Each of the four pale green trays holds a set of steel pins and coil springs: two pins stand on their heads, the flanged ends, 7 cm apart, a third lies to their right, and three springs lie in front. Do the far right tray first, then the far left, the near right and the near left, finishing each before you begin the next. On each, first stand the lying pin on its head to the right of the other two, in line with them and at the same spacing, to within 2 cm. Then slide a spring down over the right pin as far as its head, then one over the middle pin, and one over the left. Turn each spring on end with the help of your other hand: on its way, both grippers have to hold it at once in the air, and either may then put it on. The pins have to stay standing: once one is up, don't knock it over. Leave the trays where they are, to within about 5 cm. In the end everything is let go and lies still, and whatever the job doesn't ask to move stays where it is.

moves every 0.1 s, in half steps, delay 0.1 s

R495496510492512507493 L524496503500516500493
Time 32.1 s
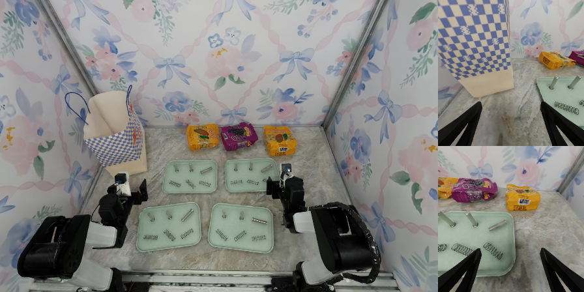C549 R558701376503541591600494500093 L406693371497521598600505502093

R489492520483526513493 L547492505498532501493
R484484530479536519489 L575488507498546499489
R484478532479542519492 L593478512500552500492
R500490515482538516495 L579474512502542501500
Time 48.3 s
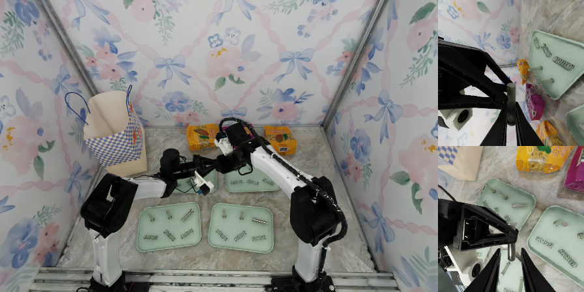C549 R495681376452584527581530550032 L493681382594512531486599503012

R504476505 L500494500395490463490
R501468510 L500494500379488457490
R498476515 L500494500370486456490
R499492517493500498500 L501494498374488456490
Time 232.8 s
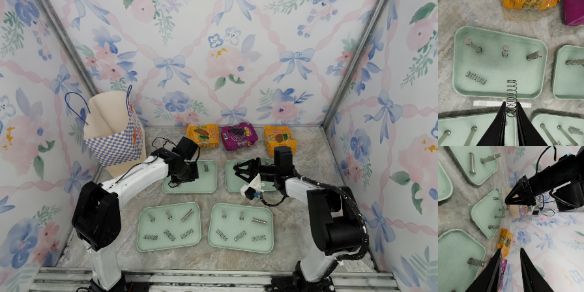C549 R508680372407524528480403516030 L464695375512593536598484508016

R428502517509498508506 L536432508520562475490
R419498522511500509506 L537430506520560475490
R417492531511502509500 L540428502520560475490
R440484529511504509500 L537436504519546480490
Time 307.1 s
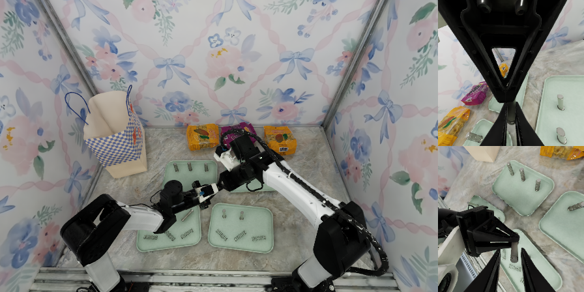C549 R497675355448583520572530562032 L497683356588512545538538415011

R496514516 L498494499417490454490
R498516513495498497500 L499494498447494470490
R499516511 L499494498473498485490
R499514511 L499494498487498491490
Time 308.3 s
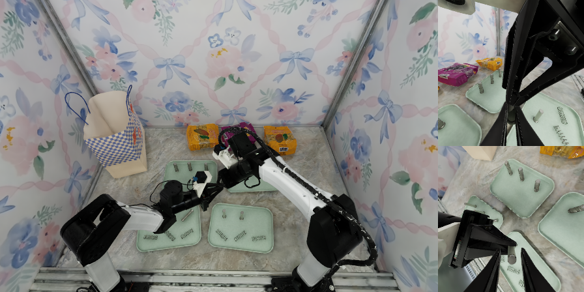C549 R496677358449584518572531562032 L497682356588512545546491412012

L500494500
L501494498
L499494498
L500496500
hold
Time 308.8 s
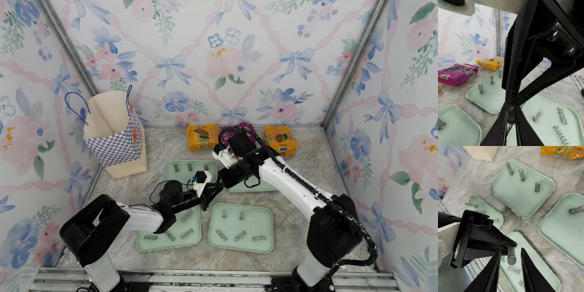C549 R496676358448584518572531563032 L497682356589512545546491412012

hold
hold
R500500500500502500467
R500500500500502500467
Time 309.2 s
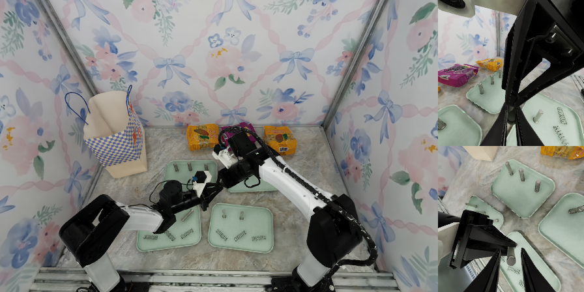C549 R496676358448584518572531563022 L497682356589512545546491412012

R500500500500500500487
R499500498500500500489
R499500498500500500489
R499500498500500500489
L498500499500500500520
L495500497500500500520
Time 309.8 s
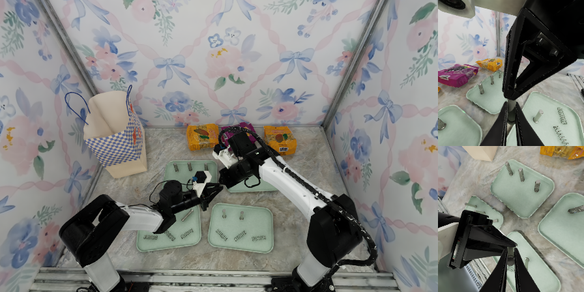C549 R496676358448584518572531562011 L497682356589512545546491412013

L476500489500500500516
L460500479
R522504489503506495490 L438500466498500509500
R546510478505512490490 L428498463501502516500
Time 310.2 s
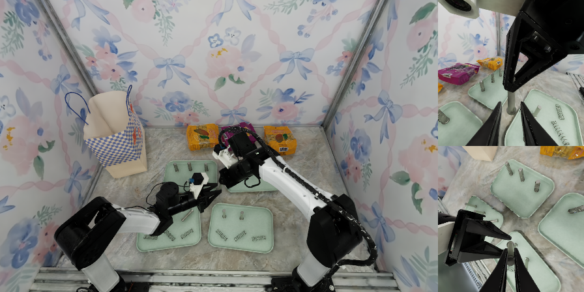C549 R496676358448584518572531562011 L493682354588512545547492412030

R569514465509514487490 L440502466498504521500
R583506463513514488490 L453518470495506525500
R586500468516516489490 L466542471490506528500
R562498484514512492490 L476552476485506525500
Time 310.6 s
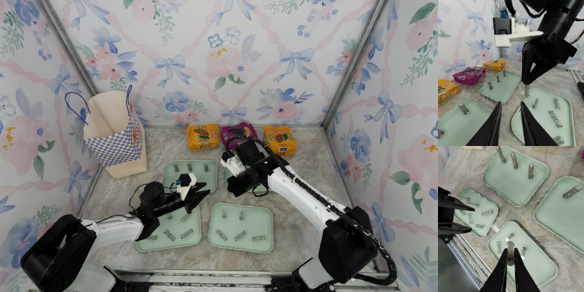C549 R505679351454586521577526559011 L483675350587514547547500412030

R559504482512508490490 L486550481485504519500
R565510479511508488490 L492542488487504512500
R582518467511510486490 L495534491488502508500
R565510474511506488490 L496526493491502505500
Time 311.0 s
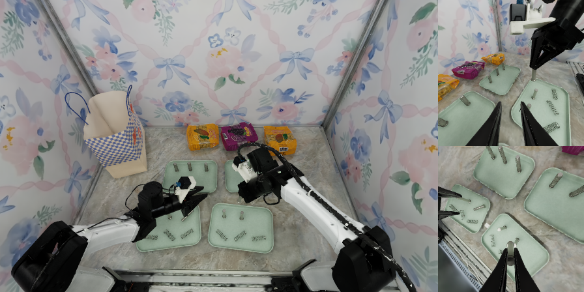C549 R515680347459587527581522555011 L481678348587521545546501411030

R563518473511506488490 L496524493491502505500
R565532472511506486490 L498520494493500504500
R577546464510508484490 L499516496494500502500
R560556478512508486490 L499510498
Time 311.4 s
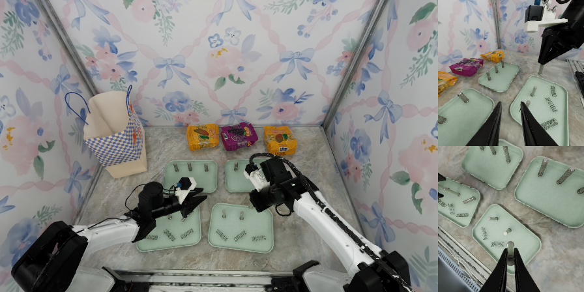C549 R525684341464588531584516552011 L481681348587524544546499411030

R536560493515508487490 L500506500
R518560505513506488490
R512550513514506490490
R507530517515506493490
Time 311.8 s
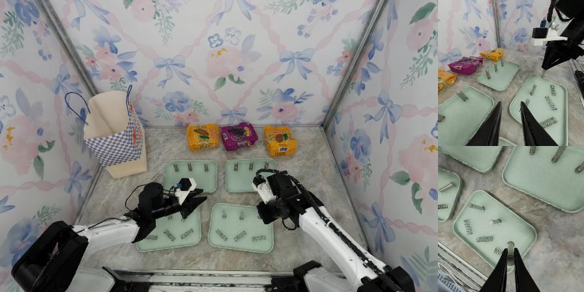C549 R532694337471589534587510549011 L481681347586525544545499411030

R503524516515506493490
R502522514515508493490
R502520512513508494490 L501496502
R503518511511508495490 L500496500
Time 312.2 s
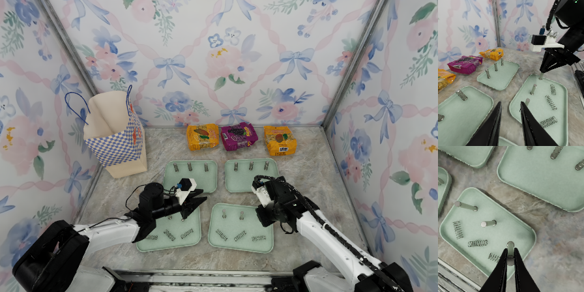C549 R532699337474589537588506548011 L481682347586525544545498411030

R503514511511508495490 L500496500
R501516510511508495490
R502520508509508495490
R504516507507506496490
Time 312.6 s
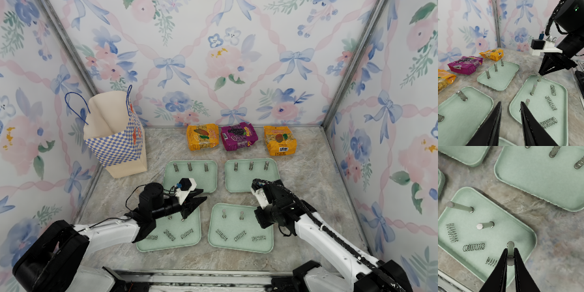C549 R532701338476589540589503546011 L481682348586525544546498411030

R505510509507506496490
R502506508507504496490
R504506505505504496490
R503506503
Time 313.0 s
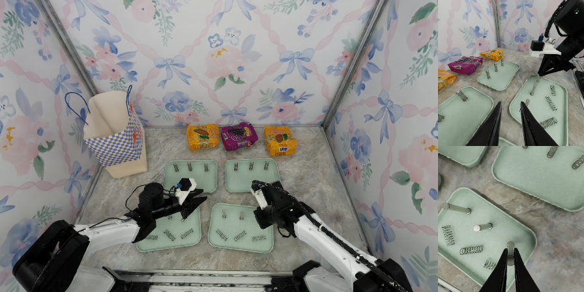C549 R532702338477588542589502545011 L481682347586525544546498411030

R505506503
R502506501
hold
hold
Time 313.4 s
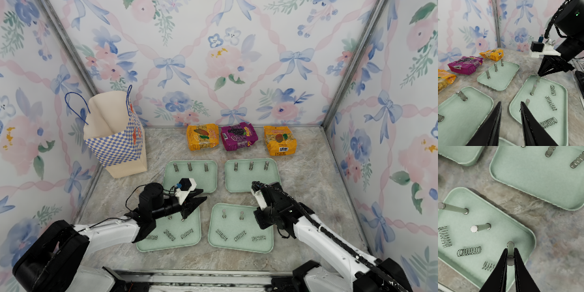C549 R532703338479588543590500544011 L481682347586525544546498411030

hold
hold
hold
hold
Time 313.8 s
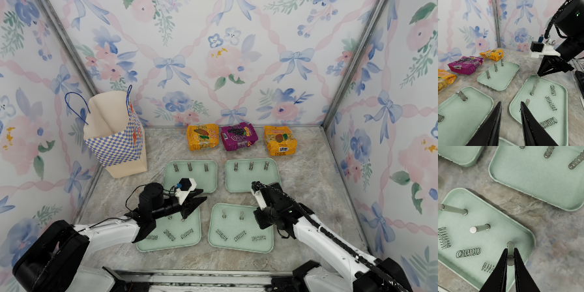C549 R532703339479588544590500543011 L481682347586525544546498411030

R500506500
R500512500
R500516500
R498518501
R499512502
R497510505
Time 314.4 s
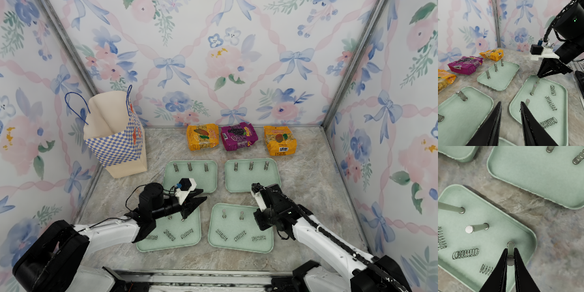C549 R533706338480588543590500543011 L481682347586525544546498411030

R497510505
R497510503
R498506501
R499502502501498502522
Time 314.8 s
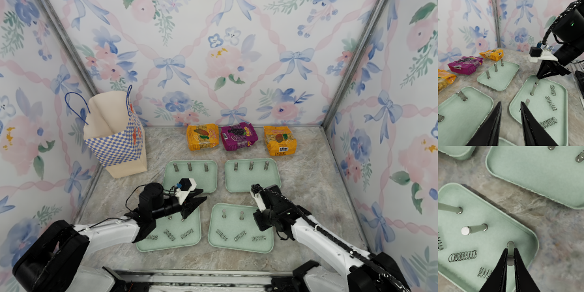C549 R532707339480588543590500543011 L481682347586525544546498411030

R499500502501500502522
R498500501501498502518
hold
hold
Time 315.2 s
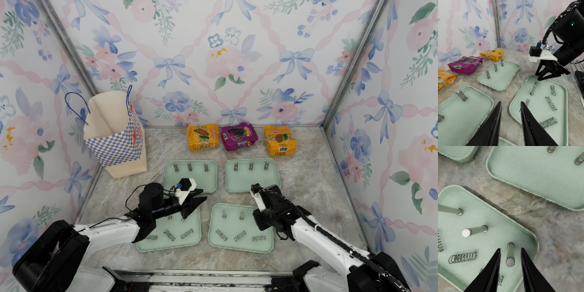C549 R532707339479587544590500543032 L481682347586525544546498411030

hold
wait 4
R499480498 L500498500540512521500
R499458498 L500500500582522542500
R499442498500498500500 L500500500614530560500
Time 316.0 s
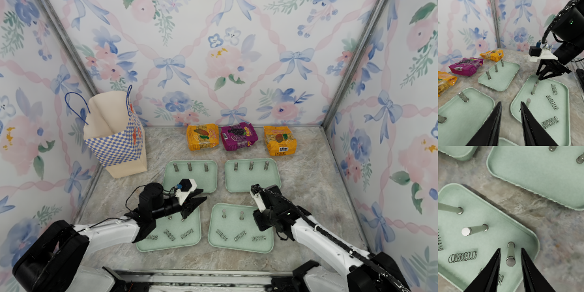C549 R532707338479588543590500544032 L481682347586525544543507410030

R499430502502496499500 L500500500631536569500
R498438494499478498500 L500500500641538574500
R502452485497464497500 L501500502644538576500
R503460474494452495500 L500502500646540577500
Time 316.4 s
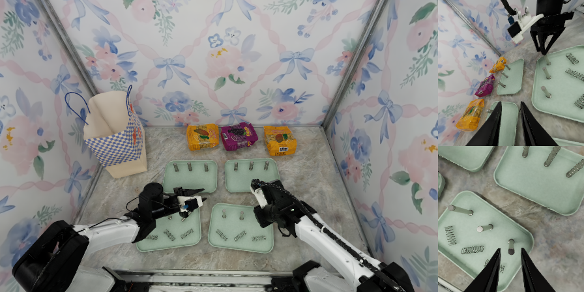C549 R532699339477587543588499548032 L481682348586525544517568429030

R498462467496444495500 L500502500646540577500
R494466460497438497500 L502502499607528558500
R493470456497436497500 L502502501565518537500
R494478452497436497500 L501502502533510519500
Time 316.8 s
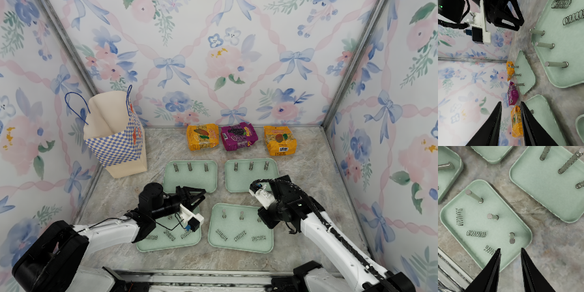C549 R533695335470589535574499568032 L481682348586525544482597482030

R493482450498436499500 L501502502516504510500
R493486450498436499500 L502502499508502506500
R494488452498436499500
R494494454498434501500
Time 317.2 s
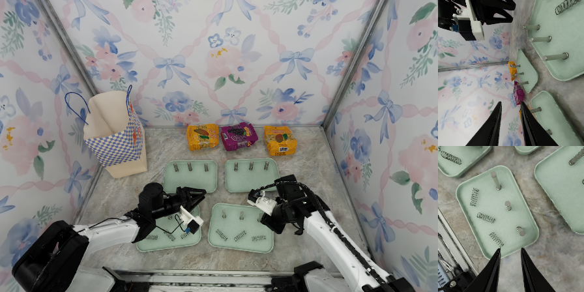C549 R533694329463590523551499586032 L480682348586525544476597493030

R495500456498436501500
R494512460496436499500
R493516462496436499500
R493520471496438499500
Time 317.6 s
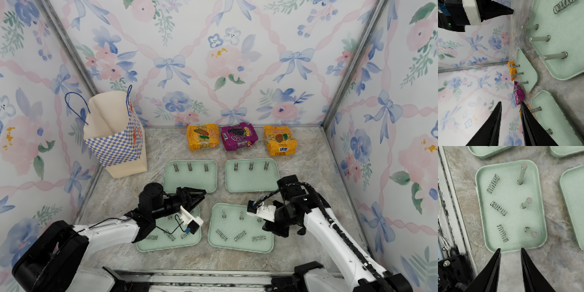C549 R533696324460591511523499597032 L480682348586525544475597494030

R495520476496446501500
R497514482497454503500
R495510485497468503500
R496510487495478504500
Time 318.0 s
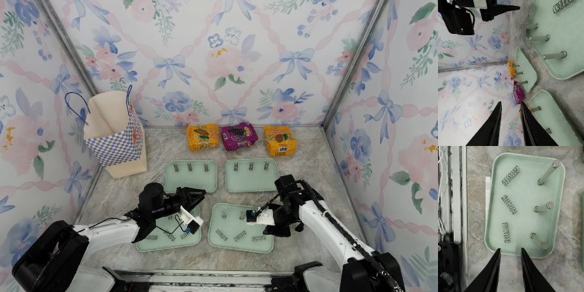C549 R533701323460591500498499600032 L480682348586526545475596493030

R496510487495484504500
R496512487495486504500
R496514487492490502500
R496510487492494502500
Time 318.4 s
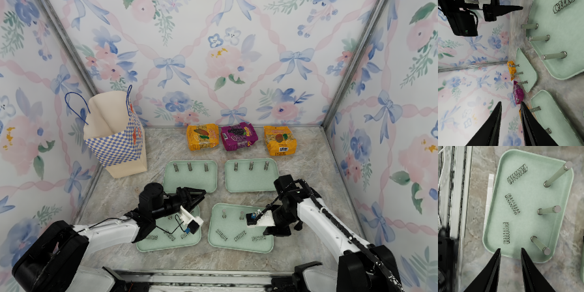C549 R533703323460592498490498599032 L480682348586526545475596493030

R496506487492496502500
R497502484492498502500
R497502484490498503500
R497502484490498503500
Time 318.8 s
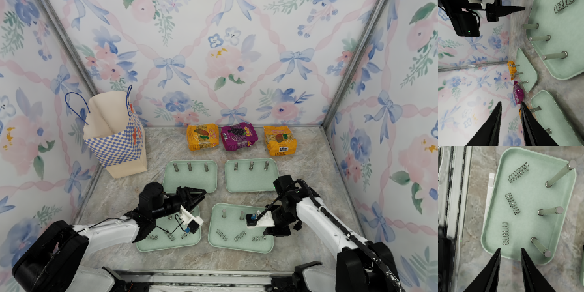C549 R533703323460592498488497599032 L480682348586526545475597493030

R497500482490500503500
R497500484492500502500
R500500485492500502500
R501500489
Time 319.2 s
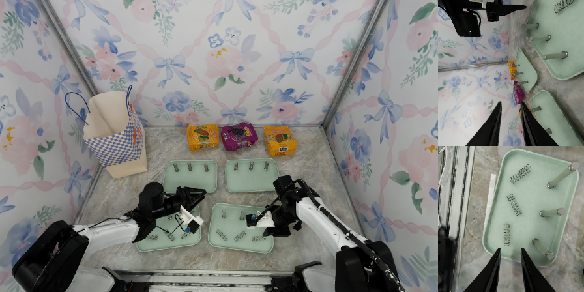C549 R533704322459591496487499599032 L480682348586526545475597493030

R500500494
hold
hold
hold
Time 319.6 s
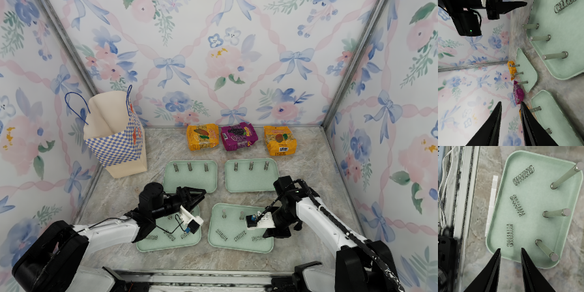C549 R533704321458591493487501599032 L480682348586526545475597493030

hold
R502520499
R501536498
R502546499
R498530509
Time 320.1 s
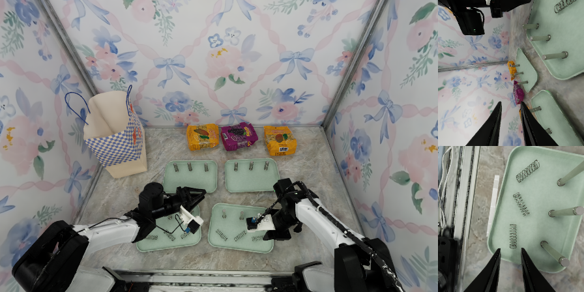C549 R533707319459591491487504599032 L480682348586526545475597493030

R497522518509498502500
R498520520511498501500
R498524513508498500500
R497522511506498500500
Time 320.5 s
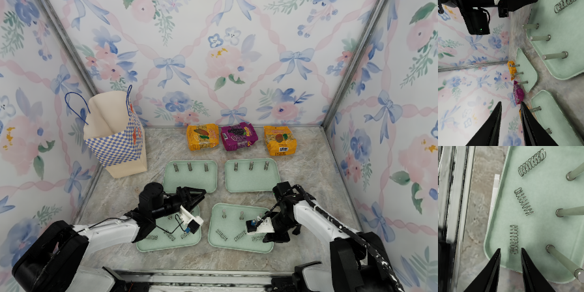C549 R533711319459591491487504599032 L480682348586525545475597493030

R498518513506500500500
R498518513506500500500
R497520511506500500500
R499516511506500500500
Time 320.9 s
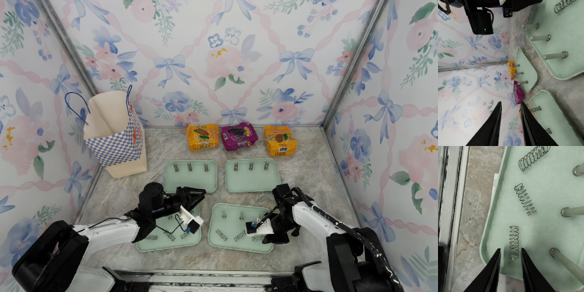C549 R533715319459591491487504599032 L480682348586525545475597493030

R497510511506500500500
R497504511506500500500
R499502511
R498502509
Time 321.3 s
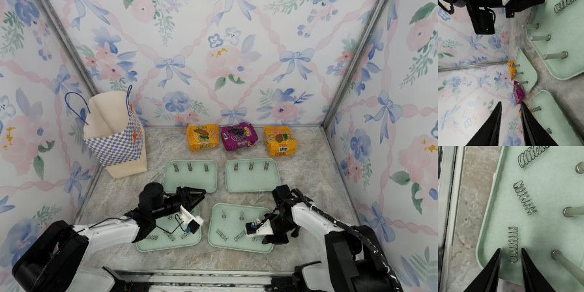C549 R533716319459591492487503599032 L480682348586525545475597493030

R500502506
R499502504
hold
hold
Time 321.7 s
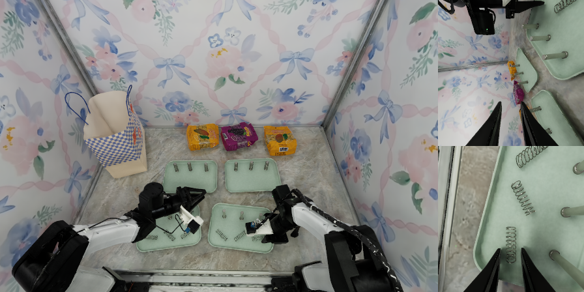C549 R533716320458591493487501599032 L480682348586525545475597493030

hold
hold
hold
R502500499500500500467
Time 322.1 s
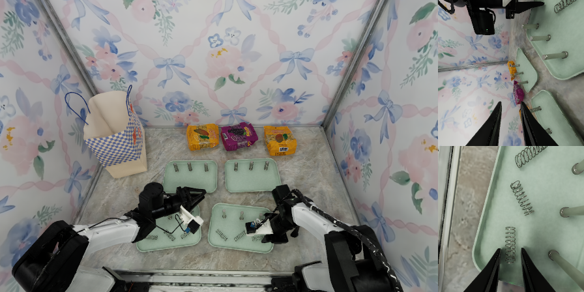C549 R533716320458591494487501599032 L480682348586525545475597493030

R502500499500500500467
R500500500500500500484
R500500500500500500485
R500500500500500500485
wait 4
R500472500
R500446500
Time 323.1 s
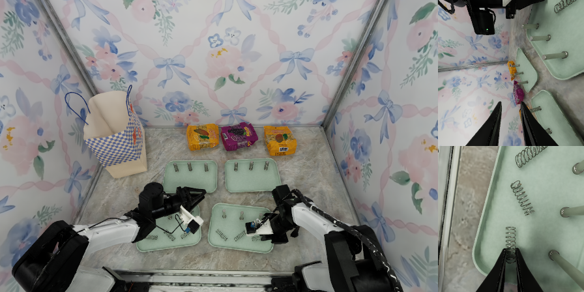C549 R533716320458591493487501599015 L480682348586525545475597493030

R499418502498506501490
R498400507499512502490
R499422498494512502490
R494426495487524504490
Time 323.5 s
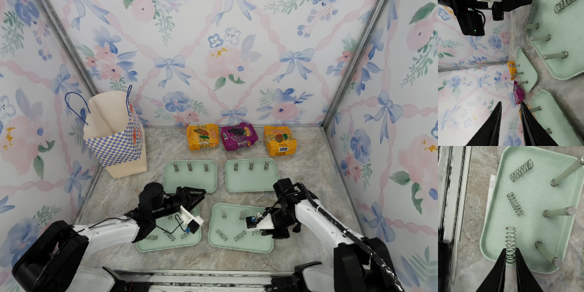C549 R532706322458590497489498599016 L480682348586525545475597493030

R487424498481536508490
R486434502485532507490
R470434517486538510490
R456440528484544511490
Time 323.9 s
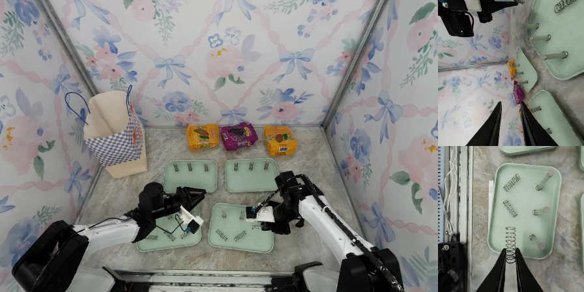C549 R532697323456590498502504600016 L480682348586525545475597493030

R457452525488534510490
R446458537487538512490
R439466548487544512490
R446470543491536511490
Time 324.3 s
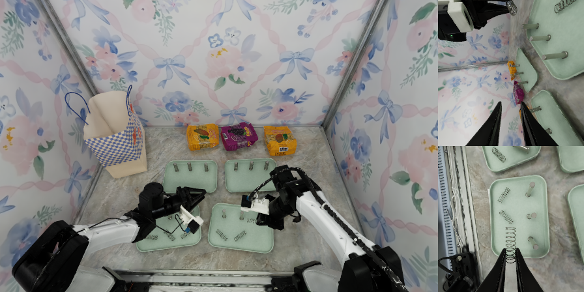C549 R527692326454589499519511597016 L480682348586525545475597493030

R439466556494540514490
R435464563494546514490
R444468557498536513490
R439466562498540513490
